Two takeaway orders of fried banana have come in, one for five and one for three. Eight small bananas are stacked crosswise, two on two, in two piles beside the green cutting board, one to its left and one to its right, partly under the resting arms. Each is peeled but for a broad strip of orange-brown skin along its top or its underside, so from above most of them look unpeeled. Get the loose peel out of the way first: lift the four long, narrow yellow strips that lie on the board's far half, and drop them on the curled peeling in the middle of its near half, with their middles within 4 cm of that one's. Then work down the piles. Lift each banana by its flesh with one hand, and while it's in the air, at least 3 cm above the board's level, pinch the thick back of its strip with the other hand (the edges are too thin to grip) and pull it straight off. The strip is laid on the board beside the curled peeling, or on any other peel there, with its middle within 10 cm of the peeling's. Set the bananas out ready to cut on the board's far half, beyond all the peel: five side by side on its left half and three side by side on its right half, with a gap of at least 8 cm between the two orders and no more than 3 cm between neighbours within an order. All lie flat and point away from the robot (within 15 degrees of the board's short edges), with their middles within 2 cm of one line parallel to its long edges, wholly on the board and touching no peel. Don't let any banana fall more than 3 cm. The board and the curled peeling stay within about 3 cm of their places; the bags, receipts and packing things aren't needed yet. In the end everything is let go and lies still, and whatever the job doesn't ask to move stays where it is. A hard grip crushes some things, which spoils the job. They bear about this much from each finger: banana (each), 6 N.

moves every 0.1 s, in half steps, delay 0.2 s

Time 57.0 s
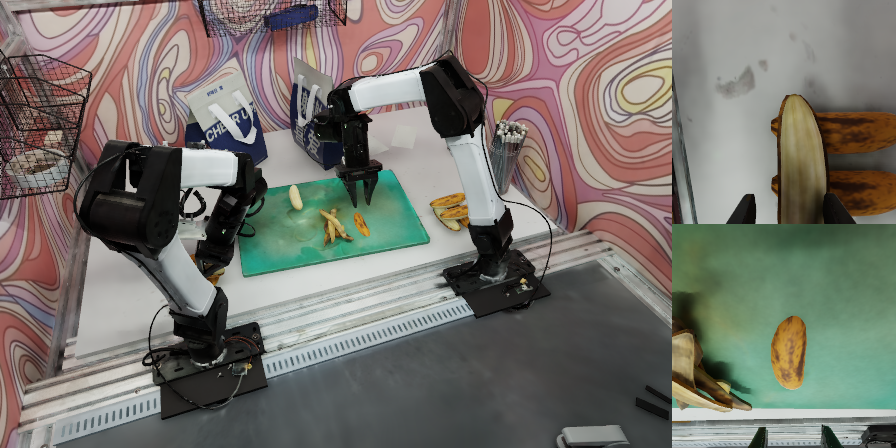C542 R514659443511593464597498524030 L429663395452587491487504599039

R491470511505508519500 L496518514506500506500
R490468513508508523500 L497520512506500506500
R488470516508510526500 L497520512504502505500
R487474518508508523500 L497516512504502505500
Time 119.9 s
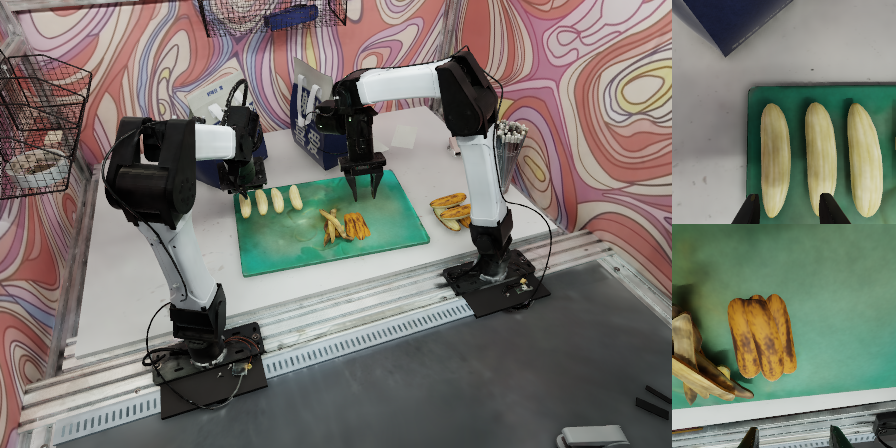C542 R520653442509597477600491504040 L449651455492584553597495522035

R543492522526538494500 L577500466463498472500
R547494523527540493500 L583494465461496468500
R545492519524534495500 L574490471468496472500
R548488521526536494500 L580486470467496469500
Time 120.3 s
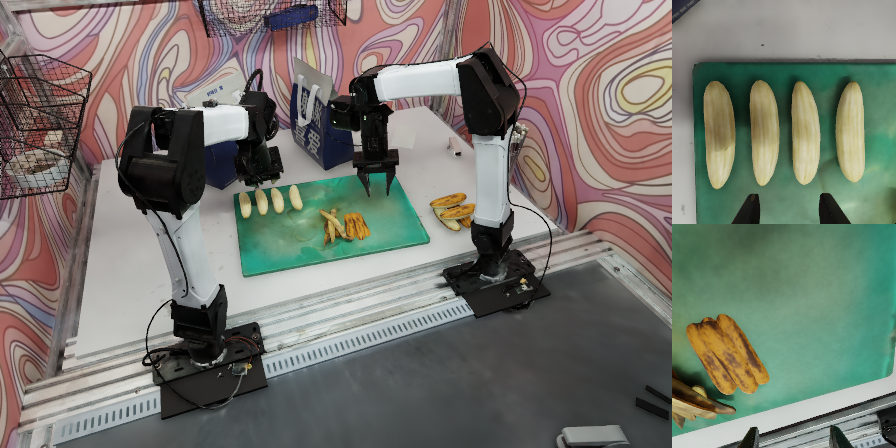C542 R527653444511598484598486485040 L460650454503592540596487523035

R550488522528538495500 L584488463462498469500
R546492520525534493500 L575488470465498473500
R548490521526536494500 L580486470464498470500
R552490523527538493500 L584486463460498470500
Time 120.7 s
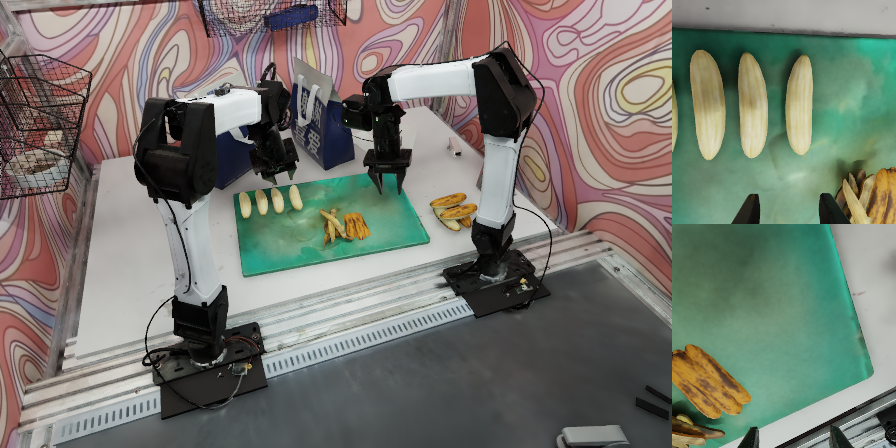C542 R533652445513599491594484469040 L471648454515595528594478525035

R549492519525534493500 L573486466465498473500
R551490520527536493500 L580484465463498472500
R555490520528538491500 L585482461460498470500
R550492517526534492500 L575482467464498475500
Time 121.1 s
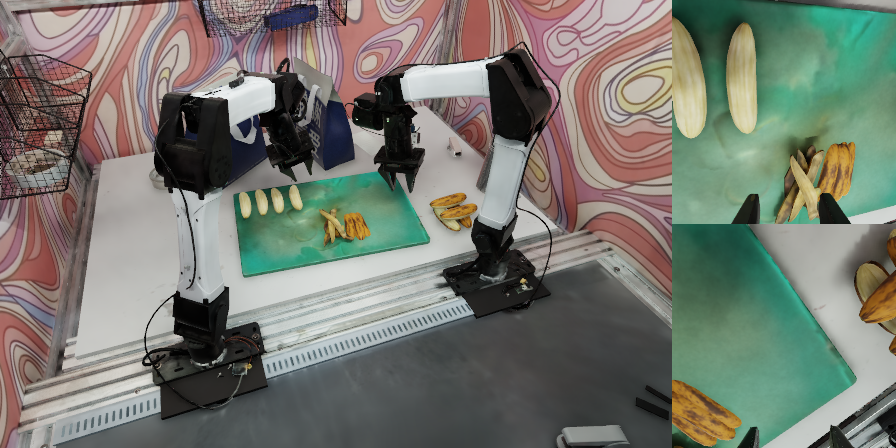C542 R540651447517599497587484453040 L482645453527595516591470528035

R555490520527538493500 L581480464461498471500
R560492521528540491500 L584478458457498471500
R550492517526534492500 L569480464463498476500
R555490518528536491500 L545488466472498484500
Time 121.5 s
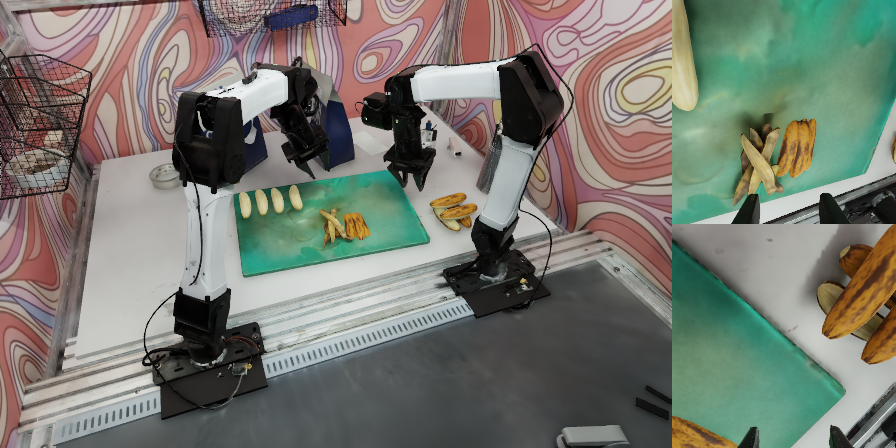C542 R548651448521598503576485437040 L494643453539592504587462531035

R561490519529540489500 L519494463477498491500
R553492517524532491500 L508494470482496494500
R553492517526532492500 L507494476487498495500
R549492515524530491500 L508494479489498496500
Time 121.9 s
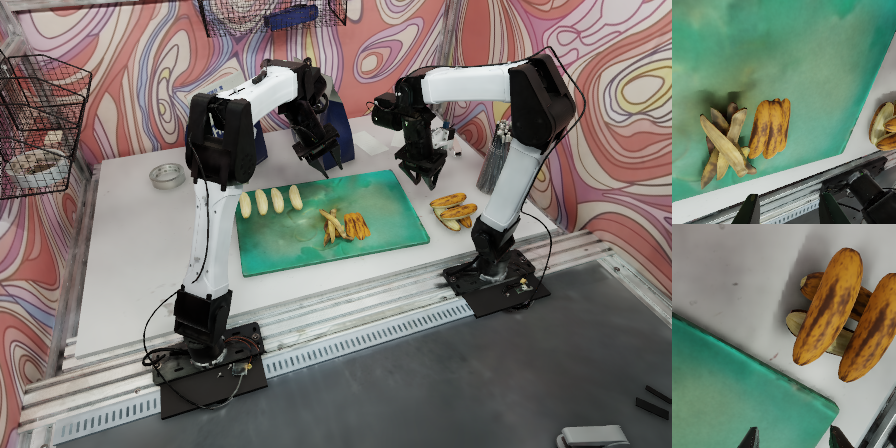C542 R554650449526596507565488425040 L498642451542591499586461533035

R553492512524532491500 L507494481490498497500
R540492514521524491500 L505496484492498498500
R535492511518520492500 L504496489494498499500
R534494508517518491500 L504496493
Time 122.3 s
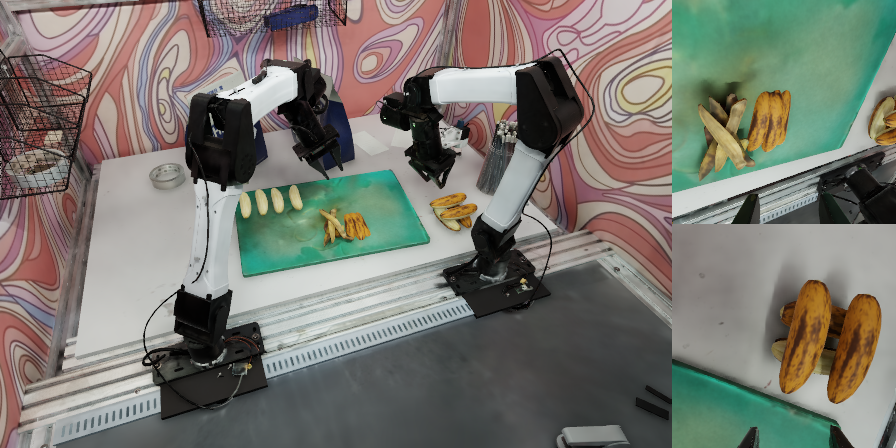C542 R559650451530595510554491417040 L498642450543590496585461536035

R534494508516518493500 L503496495
R535492507516518493500
R534492508516516493500
R534492506516516493500
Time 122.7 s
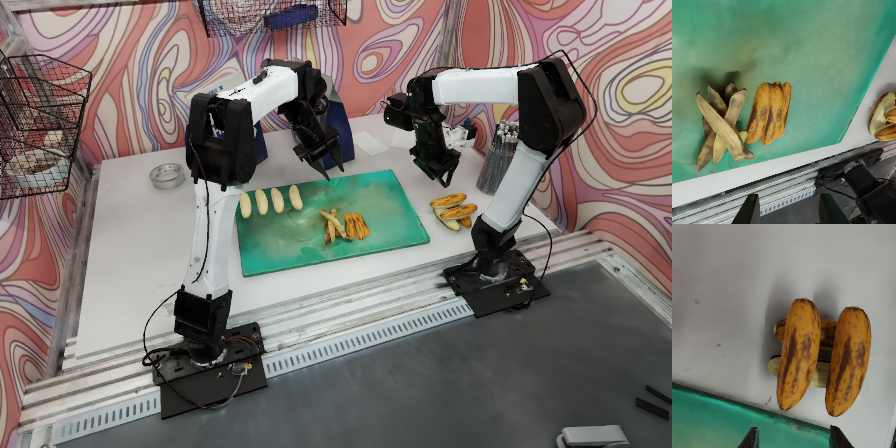C542 R562650451533594511548494412040 L499642448544590494584461537035

R530494504515514495500
R523494504512510495500
R519494504510506494500
R516494505509504496500
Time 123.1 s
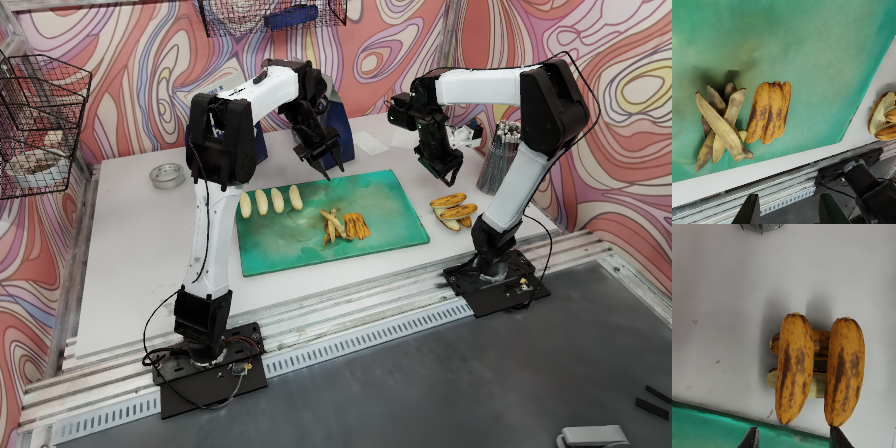C542 R565649452535593512542496409040 L499642448544590494584461537035

R516496505509502496500
R514496504507502495500
R511496504506502497500
R507496504
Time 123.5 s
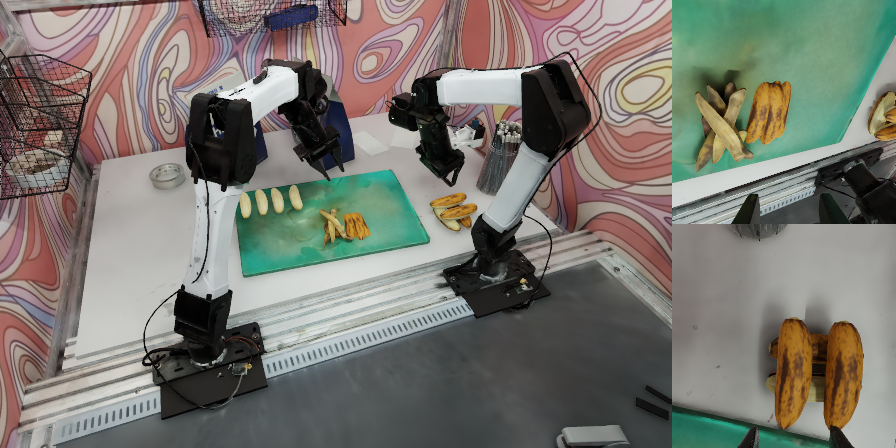C542 R566649452537592514541497409040 L499642448544590494584461537035

R503498502
hold
hold
hold
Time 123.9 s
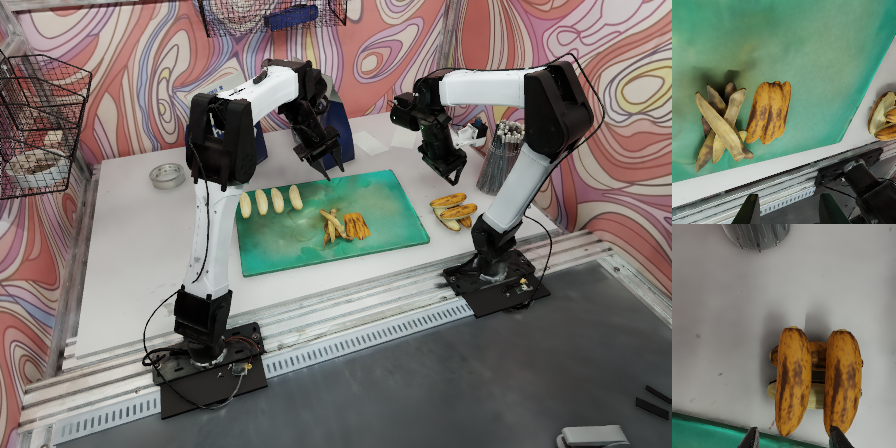C542 R567648452538591515541499409040 L499642448544590494584461537035

hold
R501520498502504492500
R504538498506508485500
R504560498508510479500
R499566502509508480500
R495552504508506486500
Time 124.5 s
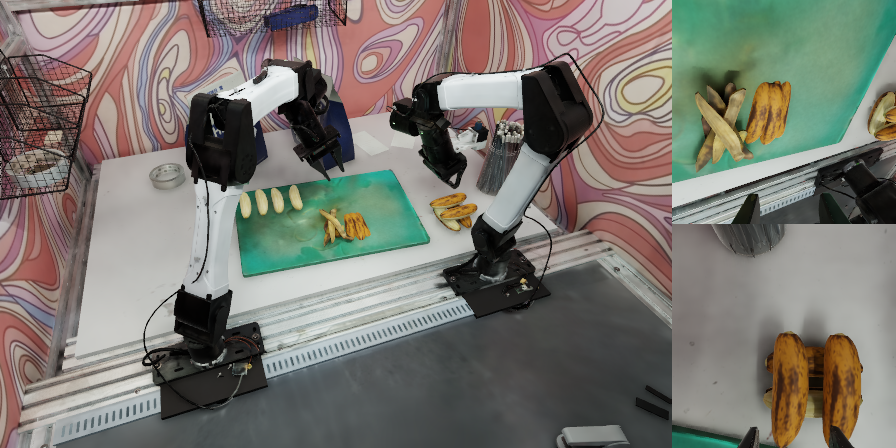C542 R568654451545588515537497407040 L499642448544590494584461537035

R493542508508504493500
R491536508505502499500
R493536505
R492530502
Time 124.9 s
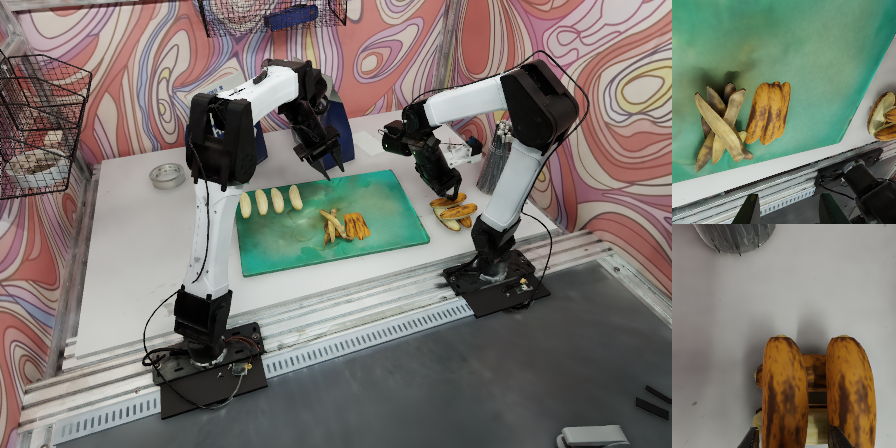C542 R568661451549586517535499406040 L499642449544590494584461537035

R492524502
R493524500
R494524499
R494526499
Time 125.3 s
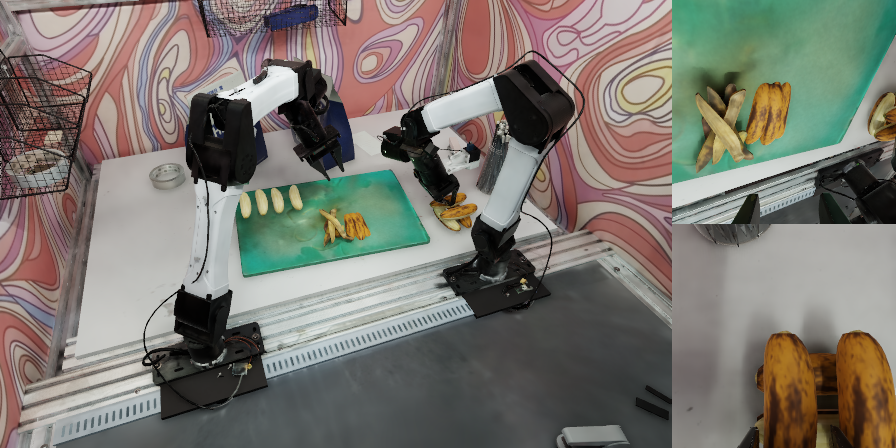C542 R568664452548586517534500406040 L499642449544590495585461537035

R494524499
R495522497
R495516497
R495510497
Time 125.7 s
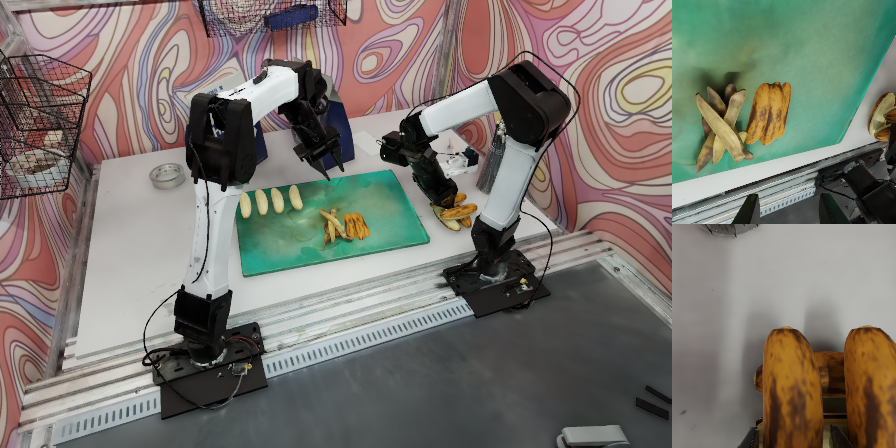C542 R567667452548586517534500406040 L499642449544590495585461537035

R497508498
R498506496
R498506496
R499506495
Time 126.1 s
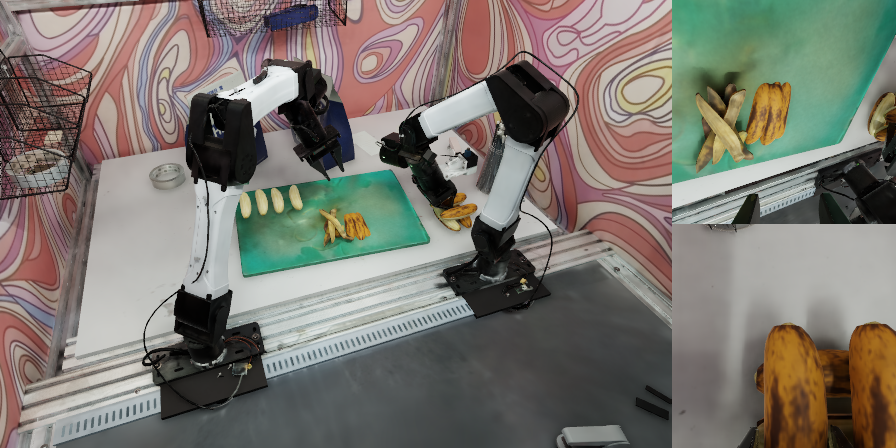C542 R567668452548586518534500406040 L499642449544590495585461537035

R499504495
hold
hold
hold
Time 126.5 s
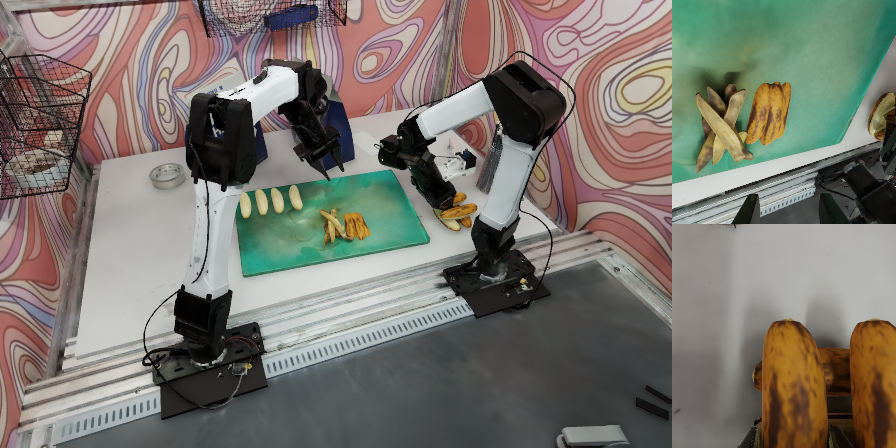C542 R567668451549586517535499406040 L499642449544590495585461537035

hold
R501500498501500498489
R501500498501500498489
R503500499500500500493
hold
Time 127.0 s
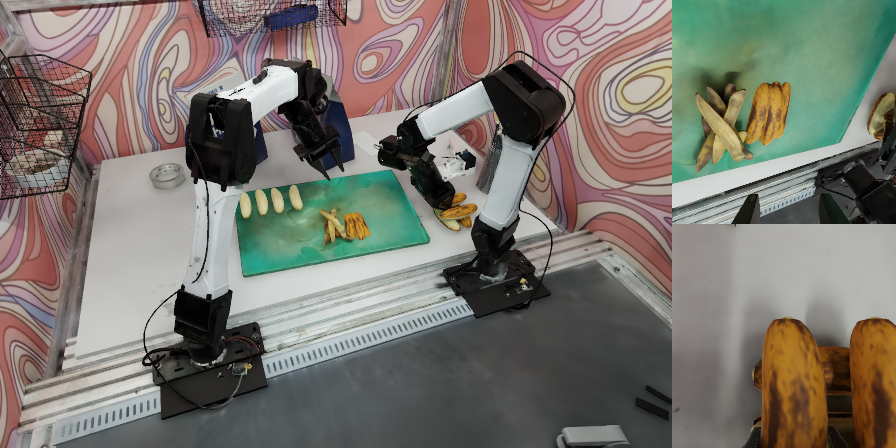C542 R566668451549586518535499406029 L498642449544590495584461537035

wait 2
R503500499498500499494
R503500499500500500494
R500500500
hold
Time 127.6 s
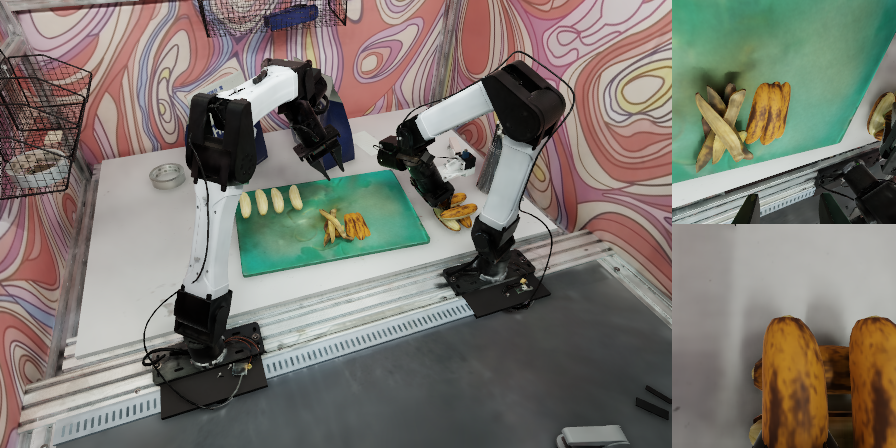C542 R567668451549585518535499406025 L499642449544590495584461537035

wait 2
R506472501
R513444505
R499434502504486493500
R480434502509470489500
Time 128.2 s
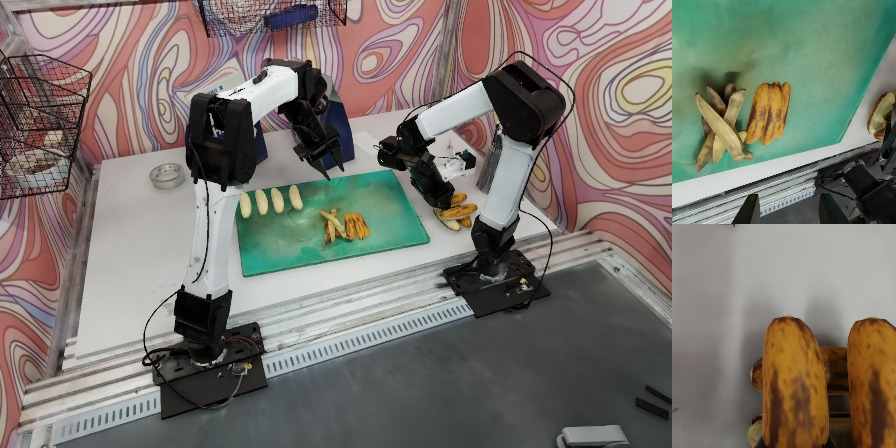C542 R568667451550585516535498406025 L499642449544590495584461537035

R465458496511456481500
R462472494512452479500
R457480498515452481500
R459484499516454479500
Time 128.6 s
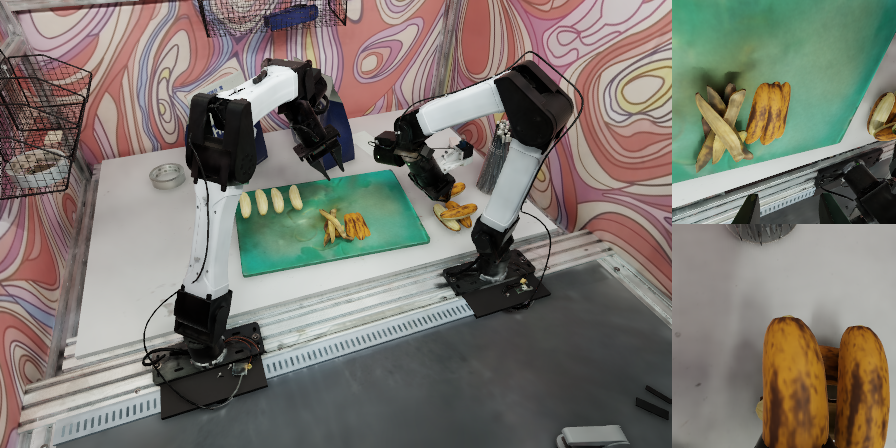C542 R562660450550581531554499416025 L499642449544590495584461537035

R459488499517452478500
R459490499517452478500
R456492500517452478500
R452492503516452479500
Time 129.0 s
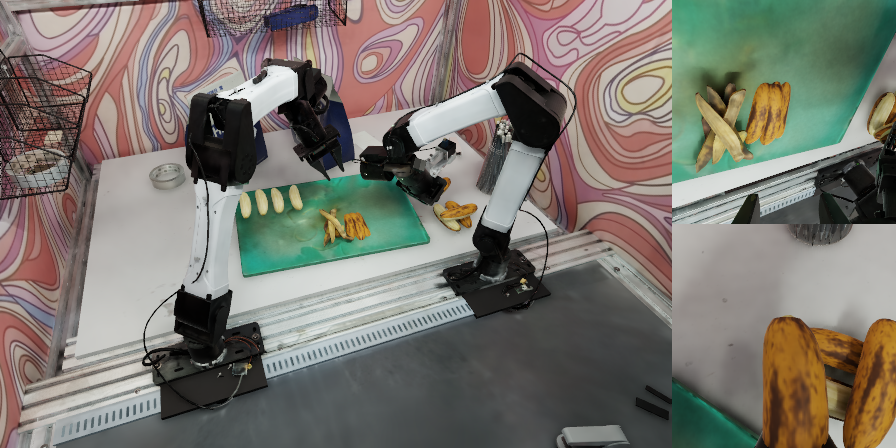C542 R557659448548574547571498430025 L499642449544590495584461537035

R448494502518452480500
R446494501518452480500
R444494500518450480500
R443492502518450480500
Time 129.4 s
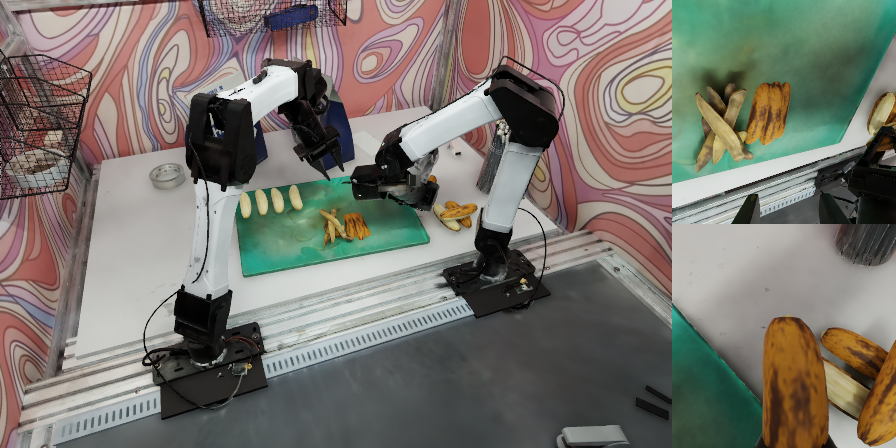C542 R550658447542566563586494449025 L499642449544590495584461537035

R443492502519450483500
R440492500519450483500
R439492497519450483500
R437492498520448481500
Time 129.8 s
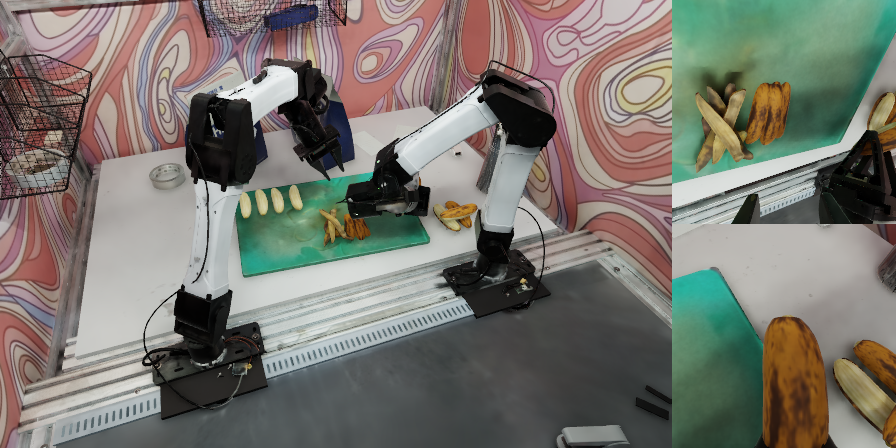C542 R542658446529557577596486474025 L499642449544590495584461537035

R435492497520448481500
R433492496519448483500
R431490495519448483500 L511500497
R430488494520448486500 L524498495
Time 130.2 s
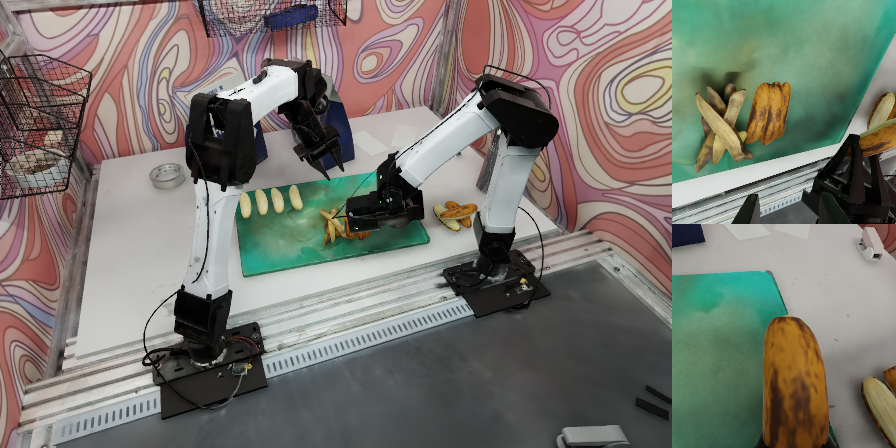C542 R536658445516550585597477495025 L499642449544590495584461537035

R430482494519452490500 L535498492
R432478493516458496500 L541496493
R436476495514464499500 L538496499
R447478495512474503500 L526498503
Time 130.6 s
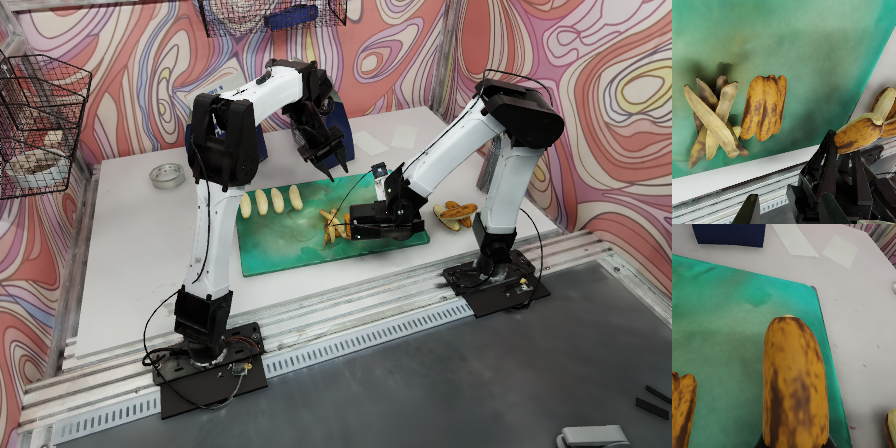C542 R530660443500545590592466517025 L502641446543590493585462536035

R452478495511478504500 L520504505
R455478495510480506500 L518506506
R457478494509480508500 L520506505
R457478494509480508500 L523506504
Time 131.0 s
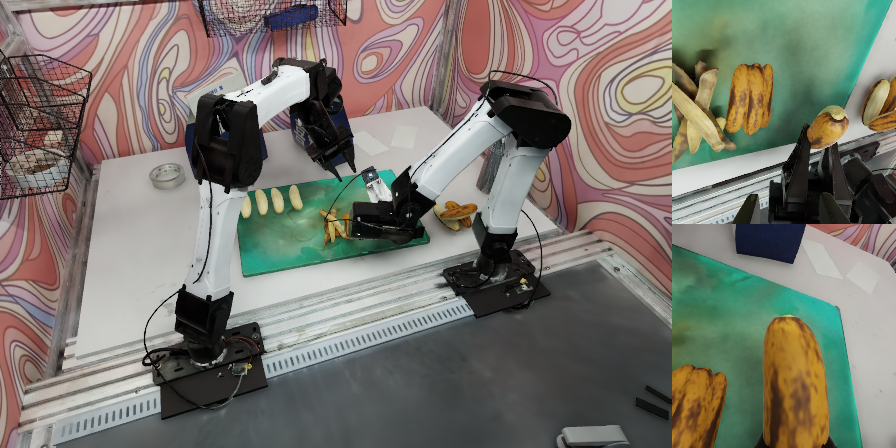C542 R525660443491542590587460528025 L506640445544590494585461536035

R457476494508480509500 L523510504
R460476493508484509500 L519512507
R465476496506488513500 L514514508
R468476495504492514500 L510516510
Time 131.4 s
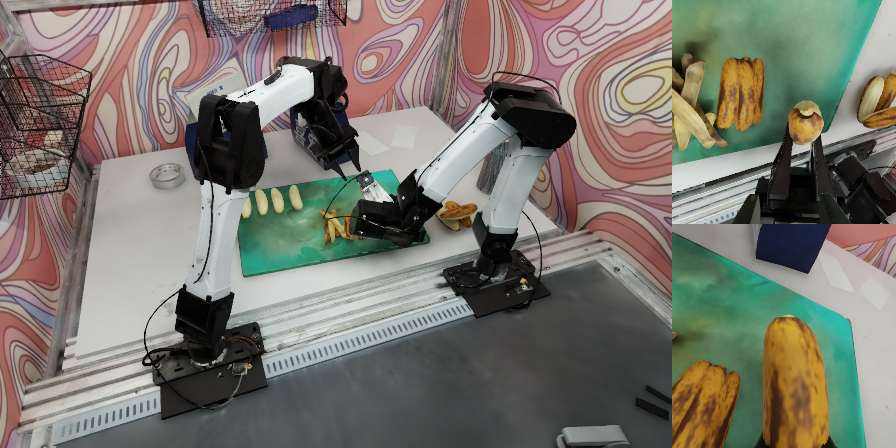C542 R523660443484540590583456534025 L509638444544590495585460536035

R474478497503496515500 L506518510
R476478498503498515500 L506520510
R477480496502498517500 L506520510
R480480498503498515500 L506520510
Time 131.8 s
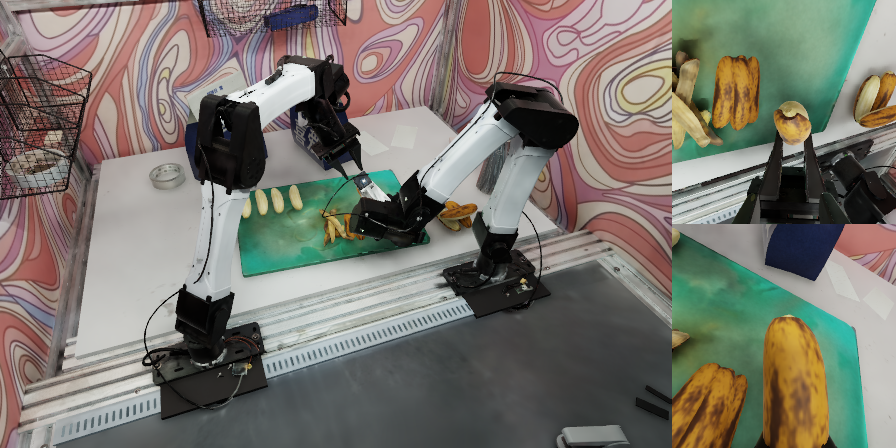C542 R522659442482540590582456536025 L509638444544590495584460536035

R485484498502500513500 L505518507
R491490499500500507500 L502514504
R496496500 L502506501
hold
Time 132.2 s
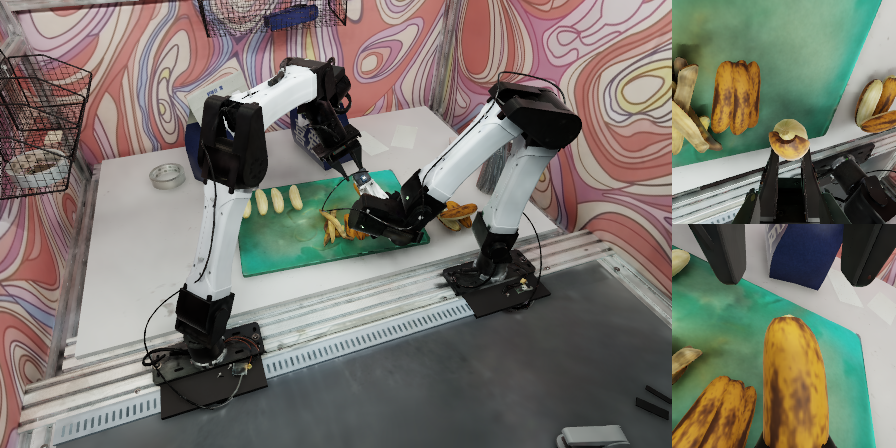C542 R520657442480538590584460536025 L509641445543590494585462537035

hold
hold
L506508497501500498500
L514518492
L519528488502500497500
